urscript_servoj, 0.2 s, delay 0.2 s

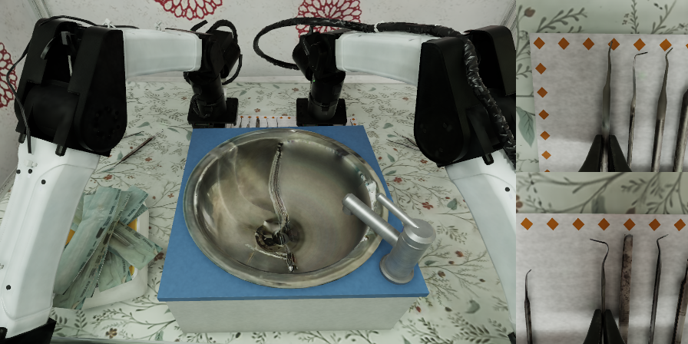R joints 24 145 127 -60 5 25, 505 -99 17, 27 -1 -96, -3 -100 1, 2. L joints -21 142 119 -53 -5 -19, 508 128 18, 28 -1 -96, -3 -100 0, 6. Camera -71 13 486, 70 3 -72, 3 -100 -2
servoj([0.4218, 2.5358, 2.2097, -1.0399, 0.0937, 0.4362]) # right
rq_move(248) # right
servoj([-0.3586, 2.4730, 2.0746, -0.9199, -0.0957, -0.3274]) # left
rq_move(240) # left

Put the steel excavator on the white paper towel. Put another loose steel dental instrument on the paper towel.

servoj([0.4295, 2.5266, 2.2029, -1.0262, 0.1116, 0.4485]) # right
rq_move(255) # right
servoj([-0.3564, 2.4592, 2.0685, -0.9252, -0.0923, -0.3250]) # left
rq_move(255) # left
